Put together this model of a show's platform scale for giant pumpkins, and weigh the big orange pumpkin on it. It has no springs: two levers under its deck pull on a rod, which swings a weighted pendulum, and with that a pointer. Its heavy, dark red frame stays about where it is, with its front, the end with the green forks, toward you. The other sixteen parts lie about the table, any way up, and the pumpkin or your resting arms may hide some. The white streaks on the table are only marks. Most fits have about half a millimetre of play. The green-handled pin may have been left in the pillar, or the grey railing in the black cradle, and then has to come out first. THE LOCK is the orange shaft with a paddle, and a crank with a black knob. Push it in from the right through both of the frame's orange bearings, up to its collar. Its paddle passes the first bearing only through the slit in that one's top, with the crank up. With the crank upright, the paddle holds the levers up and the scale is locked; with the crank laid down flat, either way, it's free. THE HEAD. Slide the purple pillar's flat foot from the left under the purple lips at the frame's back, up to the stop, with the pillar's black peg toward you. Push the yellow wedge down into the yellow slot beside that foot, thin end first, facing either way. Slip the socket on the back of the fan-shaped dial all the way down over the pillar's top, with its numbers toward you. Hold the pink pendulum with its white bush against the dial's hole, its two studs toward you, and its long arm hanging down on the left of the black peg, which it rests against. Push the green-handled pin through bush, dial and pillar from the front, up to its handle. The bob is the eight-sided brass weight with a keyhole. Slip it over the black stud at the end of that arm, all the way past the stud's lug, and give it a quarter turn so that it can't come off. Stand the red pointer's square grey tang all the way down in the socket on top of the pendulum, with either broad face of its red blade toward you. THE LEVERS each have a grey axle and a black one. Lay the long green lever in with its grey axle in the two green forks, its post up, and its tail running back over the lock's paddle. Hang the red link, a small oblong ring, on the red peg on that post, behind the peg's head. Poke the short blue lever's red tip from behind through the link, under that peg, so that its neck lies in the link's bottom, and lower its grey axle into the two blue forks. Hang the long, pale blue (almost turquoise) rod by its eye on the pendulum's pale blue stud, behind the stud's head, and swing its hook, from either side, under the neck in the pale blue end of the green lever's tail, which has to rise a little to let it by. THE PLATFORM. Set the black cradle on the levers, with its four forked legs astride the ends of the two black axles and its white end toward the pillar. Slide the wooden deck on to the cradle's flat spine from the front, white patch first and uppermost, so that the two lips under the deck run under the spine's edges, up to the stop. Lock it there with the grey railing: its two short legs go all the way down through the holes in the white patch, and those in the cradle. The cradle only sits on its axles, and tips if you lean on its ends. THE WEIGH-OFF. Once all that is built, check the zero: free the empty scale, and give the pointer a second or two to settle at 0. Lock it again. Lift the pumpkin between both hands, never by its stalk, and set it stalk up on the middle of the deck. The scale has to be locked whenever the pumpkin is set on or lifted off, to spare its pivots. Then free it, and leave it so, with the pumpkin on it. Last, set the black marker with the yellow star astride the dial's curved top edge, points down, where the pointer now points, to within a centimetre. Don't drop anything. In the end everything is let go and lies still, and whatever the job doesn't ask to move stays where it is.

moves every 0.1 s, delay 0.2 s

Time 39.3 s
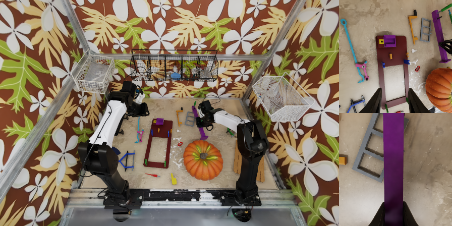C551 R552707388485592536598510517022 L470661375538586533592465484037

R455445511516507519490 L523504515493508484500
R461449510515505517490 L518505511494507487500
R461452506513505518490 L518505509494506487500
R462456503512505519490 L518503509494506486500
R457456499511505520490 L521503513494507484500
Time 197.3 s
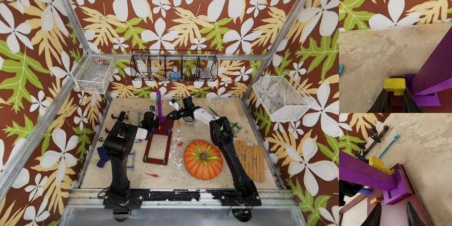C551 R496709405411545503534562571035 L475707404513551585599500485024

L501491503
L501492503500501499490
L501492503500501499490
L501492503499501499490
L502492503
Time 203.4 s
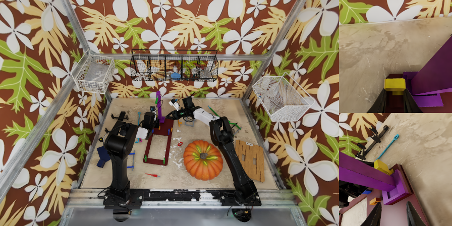C551 R496709405411545503534562571035 L475710404513554583599499485024

L500514493494501501490
L500514493494501501490
L500514493494501501490
L500514493494501501490
L500514493495501501490
L500507497497501501514
L500501500500500500512
L500501500500500500511
hold
L499500499
L498500498
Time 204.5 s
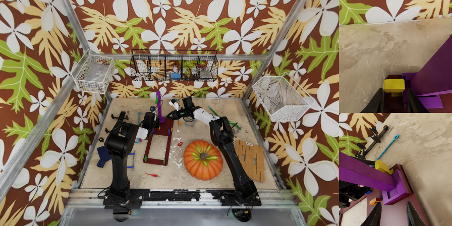C551 R496709405411545503534562571035 L476710404514553583599499484035

L498500498
L499501498
L499500498
L498500498
L498501498
L499501498
L499500498
L499500498
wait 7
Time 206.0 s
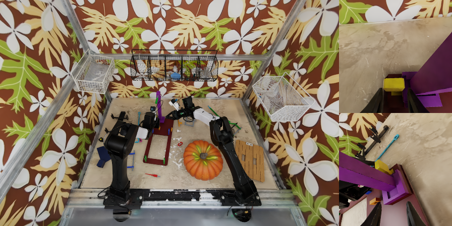C551 R496709405411545503534562571035 L475710404514554583599499484035

R500497500504499500500 L498494500
R500494499508498500500 L496488499
R500490498514497500500 L494483496
R500484498518497500500 L494477495
R499472501523496501500 L493472494504499499500
R496464503527496502500 L495464498507499498500
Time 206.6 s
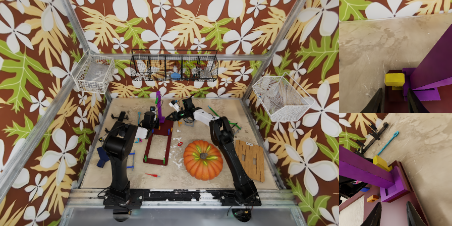C551 R497712404411546503533558574035 L474710400513559579599499484035

R495462502528495503500 L497458495509499498500
R495465500528495502500 L500456492510499498500
R495468499527495502500 L500462481509499498500
R496470499526496501500 L499468474509498498500
R497474500521497501500 L497474482509497498500
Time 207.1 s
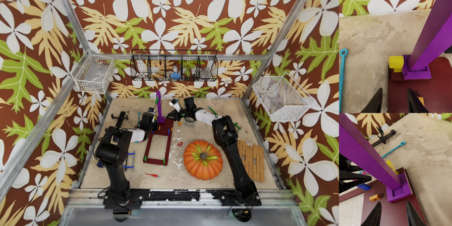C551 R497703403410543510528537589035 L473704391513562578599500483035

R497472499522497501500 L496480483509496498500
R496470498523496501500 L497484483510496497500
R497473498520497501500 L497484486510496497500
R496469497522497501500 L499484495512496496500
R497466496524496501500 L500483505514496495500
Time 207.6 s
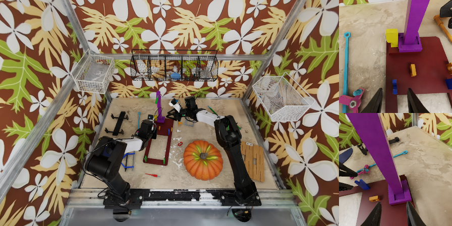C551 R497697402409540515523517596035 L472708374511566574599502483035

R497464495527496501500 L501481510514496495500
R497460495529495501500 L502476515514497495500
R496460494530495502500 L503470521515497495500
R496461494530495502500 L503469522515497495500
R497462493529496501500 L503470521514497495500
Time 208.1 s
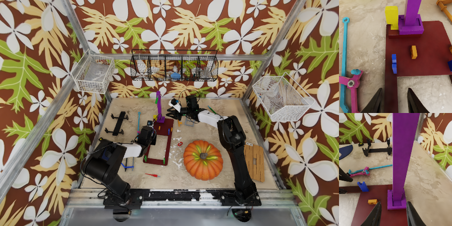C551 R497687400408534519517492598035 L471710370510566574599502484035

R497462493529496501500 L503471520514497495500
R498462493529496501500 L504473519513498495500
R498461493530495501500 L504476516511499496500
R498463492530495501500 L503480513509499496500
R498464491530495501500 L503484510507500497500
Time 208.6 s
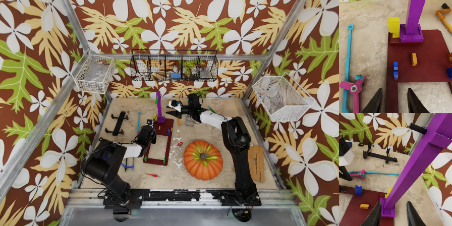C551 R496676398406527522510462592035 L471707373510561578599502486035

R497465490530495501500 L502488508505500498500
R497465489530495502500 L501493505
R497465489530495502500 L501497502
R498466488530494502500
R498467489530494502500
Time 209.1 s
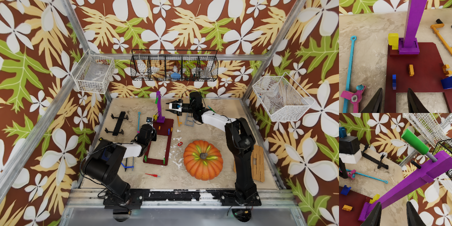C551 R496666395405519524505434575035 L472703376511555582599500487035

R498468488530493502500 L500502499
R498471487530493501500
R498473487531493501500
R499475488531494501500
R501476490531494501500
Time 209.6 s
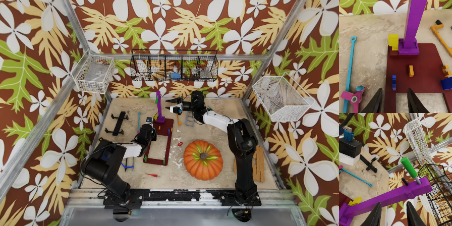C551 R496658393403511522501413549035 L472703376511555582599500487035

R501477490530494501500
R501478490530494502500
R500481491528495502500
R500483492525495502500
R497488494518497501500
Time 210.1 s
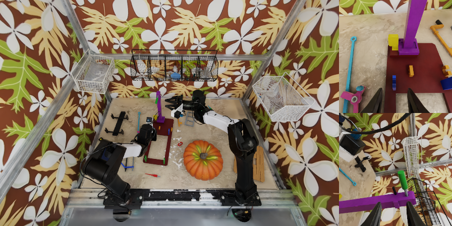C551 R495653391402505517499402520035 L472703376511555582599500487035

R494492496512498501500
R492493497508499501500
R490494498505499501500
R489494498504499501500
R491495500503499501500
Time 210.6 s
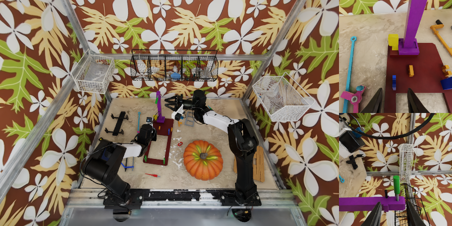C551 R494650389401501514499400503035 L472703376511556582599500487035

R494499502
R496502503
R497504503
R497504503
R497504502
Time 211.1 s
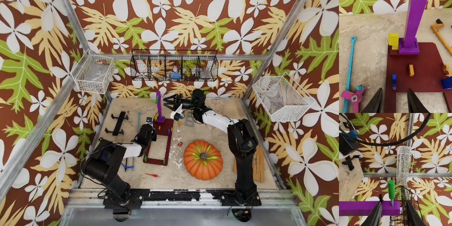C551 R493648388401500513500400500035 L472703376511556582599500487035

R497503502
R498501500
hold
hold
hold
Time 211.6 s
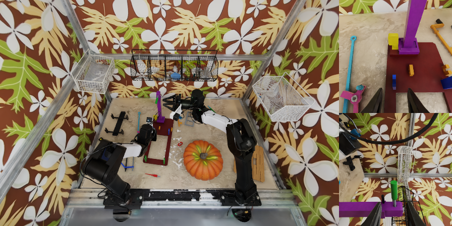C551 R492649389401500512500400500035 L472703376511556582599500486035

hold
R495500498501499500500
R489501497502498500500
R484501497
R484502499
R489504501
R492503504
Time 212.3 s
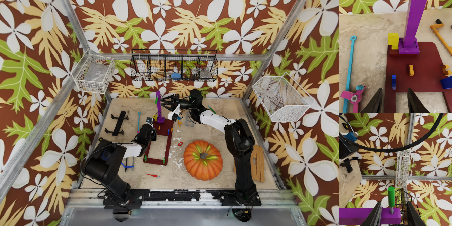C551 R487648387400499509501400497035 L472703376511556582599500486035

R493504506
R492504506499503499500
R493506505498503498500
R492507505497502498500
R492506506497502498500
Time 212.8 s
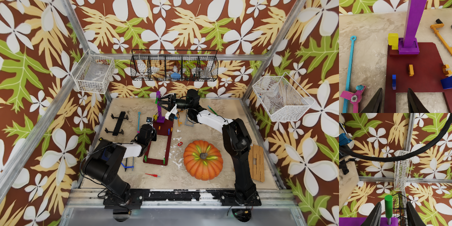C551 R484647387400498509502400495035 L472703376511556582599500486035

R494507506497502499500
R497508504497502498500
R499507504497502498500
R500506504497502498500
R500506504498502499500
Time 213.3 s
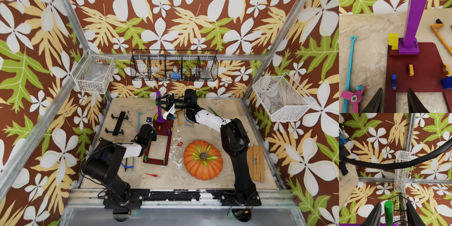C551 R482647387400498509501400496035 L472703376511556582599500486035

R500505504498502499500
R500505503498502499500
R500504502
R500503502
R500502500
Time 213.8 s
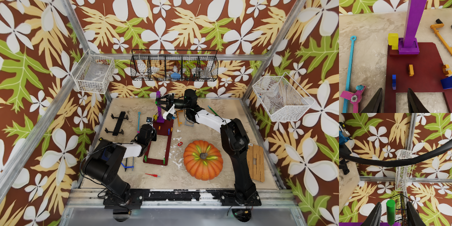C551 R482648388401499510501400497035 L472703376511556582599500486035

hold
hold
hold
R500501499500500500464
R500501500500500500464
R500500500500500500486
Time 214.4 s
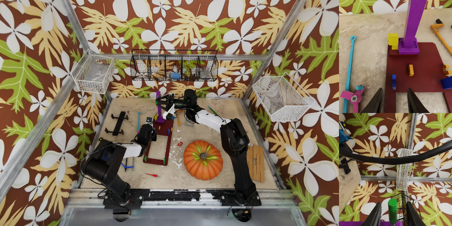C551 R482649389401500511500400498015 L472703376511556582599500486035

R500501500500500500489
R500501499500500500489
R500500500500500500489
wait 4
R500500498500499499490
R499501497500499497490
R499501495499499496490
R499500495499498495490
R499499494498498497490
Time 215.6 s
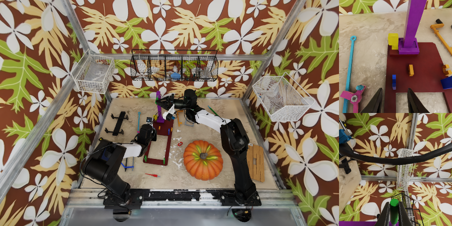C551 R482649388401500511499400496012 L472703376511556582599500486035

R500499494498499499490
R500499494498499501490
R500499493498499502490
R500499493498499503490
R500499493498499504490
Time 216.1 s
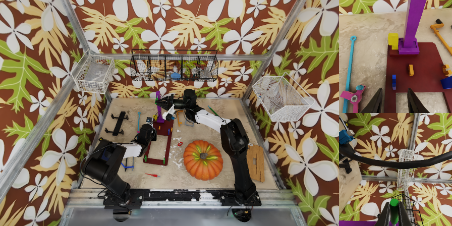C551 R482649388401501511499400496012 L472703376511556582599500486035

R499498493498498504490
R499498493498498505490
R499498493498498502490
R499499492499498500490
R498499492499498498490
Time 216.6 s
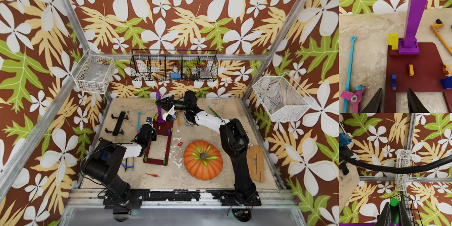C551 R482649387401497511503400497012 L472703376511556582599500486035

R498499491499498496490
R499499491499498497490
R499499491498498497490
R499499491497498497490
R499499491497498497490
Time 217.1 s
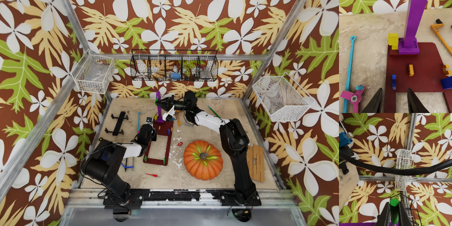C551 R482650387401497511502400495012 L472703376511556582599500486035

R499499491497498498490
R499499492498498498490
R499499492498497499490
R499499493499497499490
R499499493499497500490
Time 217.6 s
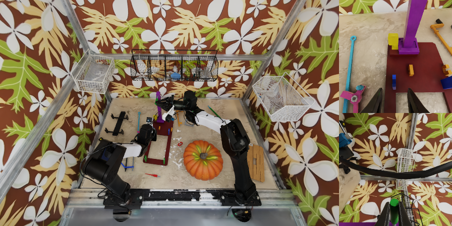C551 R482649387401499513500400497012 L472703376511556582599500486035

R499499494
R499500494
R499500494
R499500494
R499500494
R499499495
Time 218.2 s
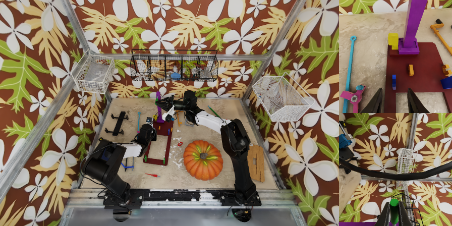C551 R482649387401500513500400497012 L472703376511556582599500486035

hold
R501499504
R501499504
R501499504
R501499504
R501500504
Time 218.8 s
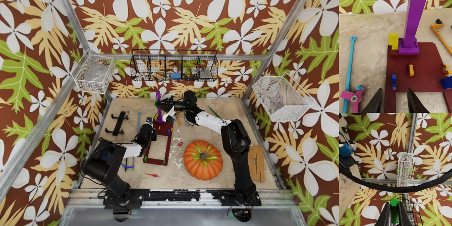C551 R481649385400500509500400498012 L472703376511556582599500486035

R501500504
R501500504
R501500503
R500500503
R500500501
R500500498501502500490
R500500494
R500500491
R499500489
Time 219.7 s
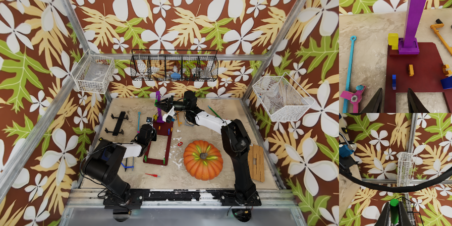C551 R481649384400499509500400498012 L472703376511556582599500486035

R498500488
R498500487
R499496488
R503488492503503501490
R505482496504504502490
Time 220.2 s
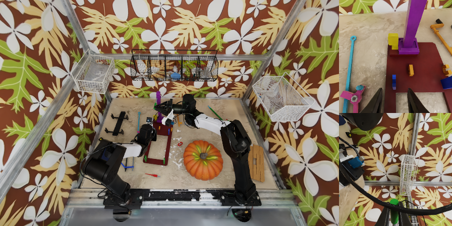C551 R480654380400502507498400501012 L472703376511556582599500486035

R505483499504504502490
R504484501504504502490
R504485501504504502490
R504485501504504502490
R503485500504503502490
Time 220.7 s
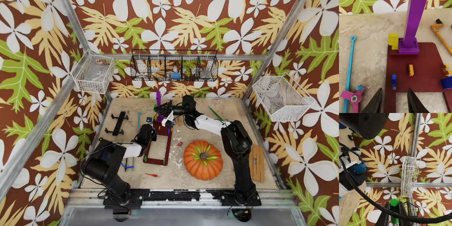C551 R480653379400502508498400501012 L472703376511556582599500486035

R502488500503502502490
R500494500503501501490
R500500501
R500502501
R500503500
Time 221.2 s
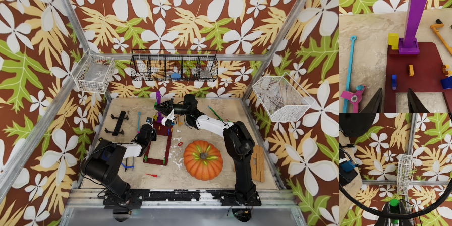C551 R481649379401500511500400498012 L472703376511556582599500486035

R500503500
R500503500
hold
hold
hold
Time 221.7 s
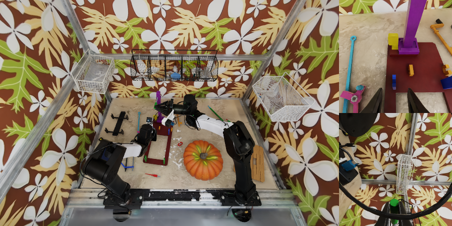C551 R481649379401499511500400497012 L472703376511556582599500486035

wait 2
R501502501497502499490 L499508507500499500492
R503503501494504498490 L498516514500498500492
R505503501492506497490 L499523518500498500495
R506500500491507496490 L499522519
R507496499490508496490 L500510514503499499500
R508495499490508497490 L501499510504500498500
R510499500488509496490 L501493507504500498500
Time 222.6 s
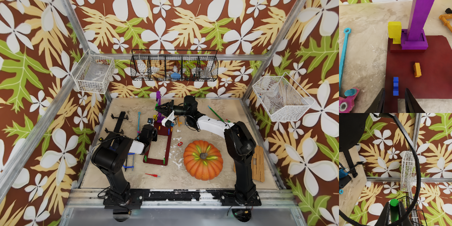C551 R483651379401504516497400503012 L472713379509559580599501488028

R511504501487509495490 L500494506503500498500
R515508503484512494490 L500496504
R520509504483513494490 L500497504
R525512503481515493490 L500498503
R528514503479517493490 L500499502
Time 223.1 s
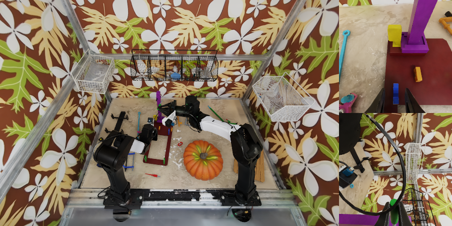C551 R487652379404512526492402516012 L472712381510557582599500488028

R531518503478518492490
R533521503477519491490
R536525503477519491490 L500502499
R539528504477519491490
R542530504476519491490
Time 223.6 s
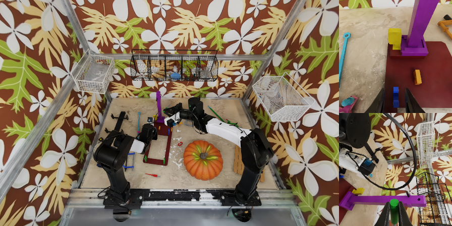C551 R496658378413528539488409538012 L472711382510556582599499488028

R543531503476519491490
R543532501477519491490
R544533499477519491490
R544534498477519492490
R544534498477519492490
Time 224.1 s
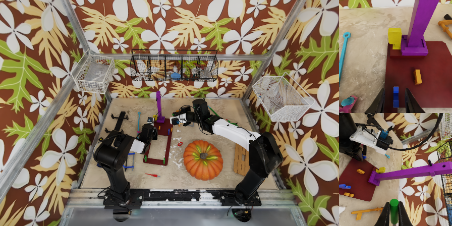C551 R511668380427548548489422562012 L472711381510556582599499488028

R533525497482515494490
R532524496483514494490
R534526495482515494490
R529520496485512495490
R533523496484514495490
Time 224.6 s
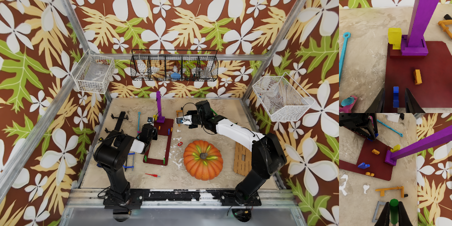C551 R523678380441565549495437578012 L472711381510556582599499488028

R535526495482515494490
R528521495485512495490
R530525495483513494490
R532529495482514494490
R536534496479517492490
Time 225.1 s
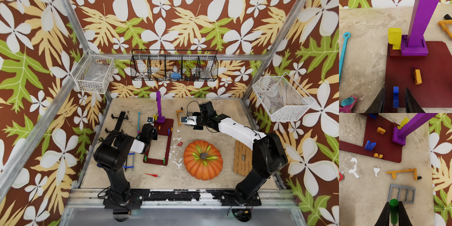C551 R534685379453575546504450586012 L472711381510556582599499488028

R538537497477519492490
R536536497477519491490
R534533495477519492490
R532530495478518492490
R530529494478518492490
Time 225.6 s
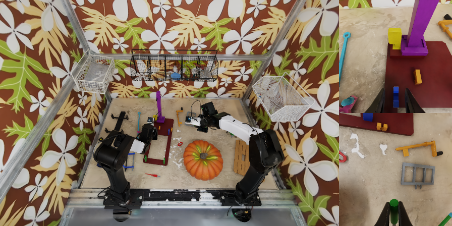C551 R547697379470588535518469593012 L472711381510556582599499488028

R528528493479517492490
R526527492478517492490
R524525491478517492490
R522523491479517492490
R517517489483513494490
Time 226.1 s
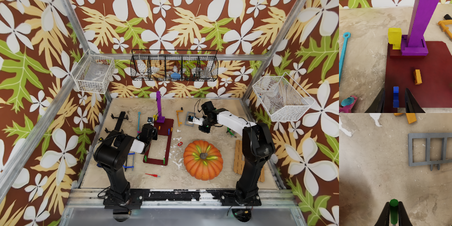C551 R556706379483596521534486593012 L472711381510556582599499488028

R514514488484512494490
R513513488485511495490
R510514491488509496490
R510515491490506497490
R508515491492504497490
